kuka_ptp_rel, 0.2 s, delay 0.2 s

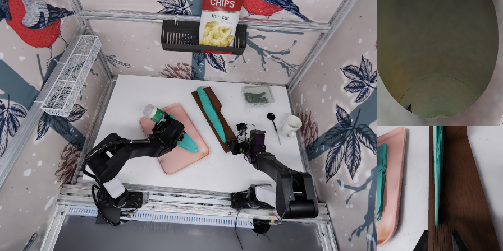R joints 2 69 18 7 -25 -1, 281 -219 56, 62 47 -63, 35 -88 -31, 24. L joints -45 98 45 18 -59 109, 370 129 130, 91 29 -30, -42 68 -60, 62. Camera -151 11 969, 50 -2 -87, 0 -100 2

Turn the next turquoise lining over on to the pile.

R: PTP_REL {A1 -0.04, A2 -0.10, A3 0.22, A4 -0.39, A5 -0.15, A6 -0.06}
R: GRIP(24.8)
L: PTP_REL {A1 -0.12, A2 0.03, A3 0.12, A4 -0.03, A5 -0.24, A6 -0.18}
L: GRIP(21.6)
